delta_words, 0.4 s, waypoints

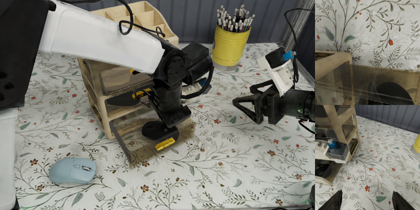R 223 363 401, -62 42 66, 74 4 67, 72. L 38 449 404, 8 95 31, 51 23 -83, 0. Camera 497, 1 70 71, 100 -1 0

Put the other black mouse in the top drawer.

R right 0 tipaway 1 close 1 L left 5 near 25 tipnear 14
